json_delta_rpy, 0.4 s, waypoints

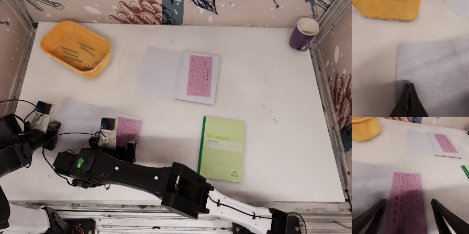R 269 138 47, 74 -25 -62, -21 -97 15, 85. L 328 358 17, 68 -26 -69, -38 -93 -2, 0. Camera -1 -3 854, 39 -4 -92, -2 -100 3

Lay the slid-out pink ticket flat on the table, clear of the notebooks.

{"right": {"position": {"x": 0.4, "y": 1.2, "z": 2.9}, "rotation": {"roll": 0.3, "pitch": -0.6, "yaw": 0.1}, "grip": 1.00}, "left": {"position": {"x": -4.9, "y": -1.8, "z": -5.8}, "rotation": {"roll": -0.5, "pitch": 1.5, "yaw": 0.1}}}
